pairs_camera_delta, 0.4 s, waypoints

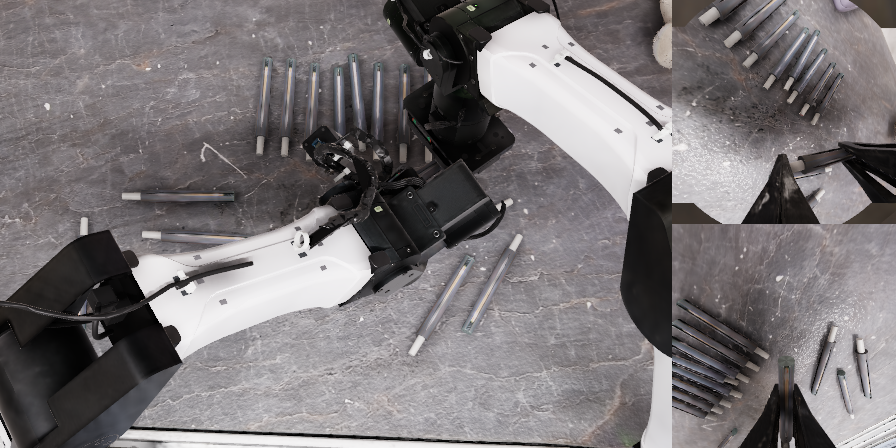R 125 -76 834, 5 30 95, 58 77 -28, 13. L 58 -21 828, 5 -26 97, 74 -63 -21, 0. Camera 838, 0 -33 -94

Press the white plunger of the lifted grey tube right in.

R: position x=-3 y=+2 z=-1 rotation rx=-0.4 ry=-0.6 rz=-0.3 grip=-13 | L: position x=+7 y=-5 z=-2 rotation rx=+0.6 ry=+1.5 rz=-0.5
